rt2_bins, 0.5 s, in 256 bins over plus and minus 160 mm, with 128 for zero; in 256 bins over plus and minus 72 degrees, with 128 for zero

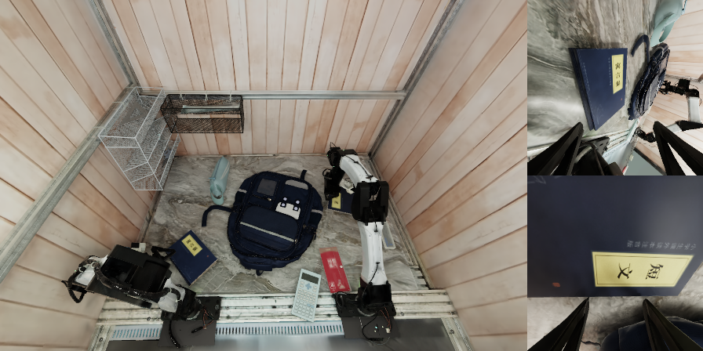R 471 -266 24, -5 8 -100, -98 20 6, 70. L 132 394 98, 52 -55 -65, 45 -47 76, 93. Camera -117 52 888, 63 -1 -78, -2 -100 0

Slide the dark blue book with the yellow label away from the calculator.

0 135 129 116 128 128 128 66 128 128 128 128 128 128 0
